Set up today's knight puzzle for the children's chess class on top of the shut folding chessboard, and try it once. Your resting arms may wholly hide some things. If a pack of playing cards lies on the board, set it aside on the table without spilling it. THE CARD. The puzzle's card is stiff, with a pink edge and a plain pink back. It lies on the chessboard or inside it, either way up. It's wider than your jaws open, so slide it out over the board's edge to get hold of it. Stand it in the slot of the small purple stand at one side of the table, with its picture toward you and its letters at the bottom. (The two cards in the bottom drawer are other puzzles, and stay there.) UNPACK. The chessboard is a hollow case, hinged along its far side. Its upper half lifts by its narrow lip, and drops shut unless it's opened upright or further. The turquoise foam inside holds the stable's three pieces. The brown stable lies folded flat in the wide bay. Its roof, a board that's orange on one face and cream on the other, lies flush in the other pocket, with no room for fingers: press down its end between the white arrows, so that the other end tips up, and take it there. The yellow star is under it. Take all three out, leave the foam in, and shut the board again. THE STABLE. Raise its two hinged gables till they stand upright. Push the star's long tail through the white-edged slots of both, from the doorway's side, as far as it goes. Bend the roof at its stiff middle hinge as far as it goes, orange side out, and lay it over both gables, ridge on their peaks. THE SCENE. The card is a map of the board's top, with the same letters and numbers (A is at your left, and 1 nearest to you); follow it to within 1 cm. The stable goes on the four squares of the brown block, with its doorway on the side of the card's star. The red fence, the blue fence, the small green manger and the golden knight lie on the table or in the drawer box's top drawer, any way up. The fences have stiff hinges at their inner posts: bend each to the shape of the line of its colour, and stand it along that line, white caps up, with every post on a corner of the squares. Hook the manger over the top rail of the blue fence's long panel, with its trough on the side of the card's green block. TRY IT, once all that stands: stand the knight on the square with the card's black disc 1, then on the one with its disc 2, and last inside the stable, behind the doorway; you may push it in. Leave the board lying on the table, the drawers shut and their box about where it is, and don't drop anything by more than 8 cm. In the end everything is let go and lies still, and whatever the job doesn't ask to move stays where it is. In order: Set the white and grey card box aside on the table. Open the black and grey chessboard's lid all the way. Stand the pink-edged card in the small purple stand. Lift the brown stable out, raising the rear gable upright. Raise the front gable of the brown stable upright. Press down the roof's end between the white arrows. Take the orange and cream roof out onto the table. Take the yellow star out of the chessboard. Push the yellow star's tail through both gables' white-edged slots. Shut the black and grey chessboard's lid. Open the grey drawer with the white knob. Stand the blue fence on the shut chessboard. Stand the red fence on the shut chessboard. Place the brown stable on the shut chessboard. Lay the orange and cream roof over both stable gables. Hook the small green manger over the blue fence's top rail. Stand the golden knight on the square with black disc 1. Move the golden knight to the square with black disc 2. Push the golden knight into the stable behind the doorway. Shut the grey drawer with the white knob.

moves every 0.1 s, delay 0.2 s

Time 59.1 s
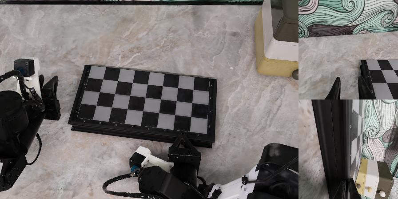C561 R520675323506535593505406535006 L444654353512528595599500487026

hold
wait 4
R501494501496500500495
R501488503492500501495
R501476506485500501495
R501468508479500502495
